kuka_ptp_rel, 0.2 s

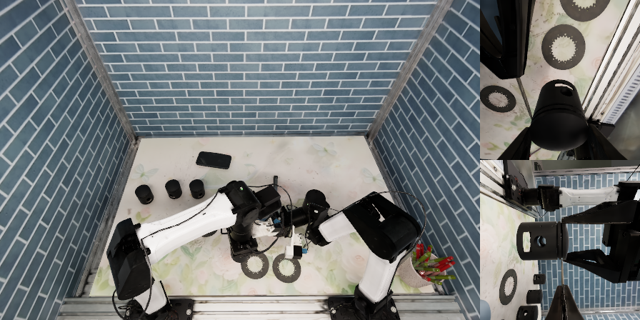R joints 31 106 31 75 -79 -90, 194 -2 158, -33 94 0, 0 0 100, 2. L joints -60 94 86 -83 0 16, 145 60 174, -1 2 -100, -97 -25 1, 56. Camera -130 62 889, 64 0 -77, -1 -100 0

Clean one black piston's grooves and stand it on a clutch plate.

R: PTP_REL {A1 -0.68, A2 -0.63, A3 0.33, A4 -2.43, A5 -0.17, A6 -1.26}
R: GRIP(0.0)
L: GRIP(15.2)
